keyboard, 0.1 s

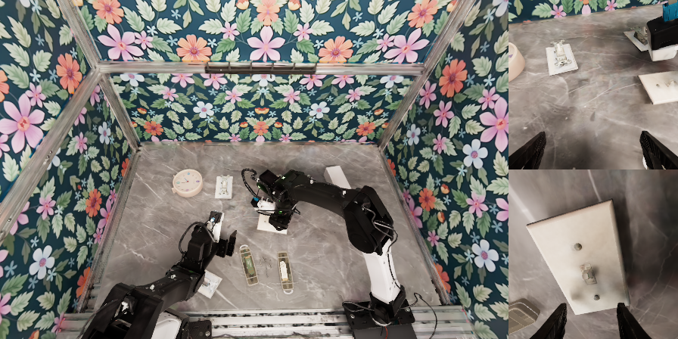R 112 873 437, 3 100 -1, 42 -1 91, 48. L -98 839 392, 29 48 83, 95 -1 -32, 91. Camera 923, 1 79 61, 100 -2 0

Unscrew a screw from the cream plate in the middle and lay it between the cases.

R> d1 k1 e8 x25
